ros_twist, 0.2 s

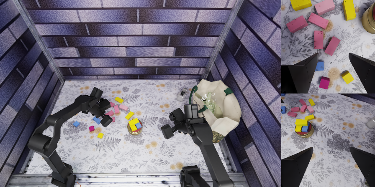R 249 -235 173, 54 33 -78, 50 -87 -2, 82. L 349 154 75, 20 -25 -95, -76 -65 1, 67. Camera -129 -65 888, 64 0 -77, -1 -100 0

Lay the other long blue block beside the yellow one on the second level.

right_twist: {linear: {x: 0.000, y: 0.000, z: 0.000}, angular: {x: 0.00, y: 0.00, z: 0.00}}
right_gripper: {position: 0.081}
left_twist: {linear: {x: 0.033, y: 0.206, z: -0.067}, angular: {x: -0.01, y: -0.03, z: 0.26}}
left_gripper: {position: 0.074}
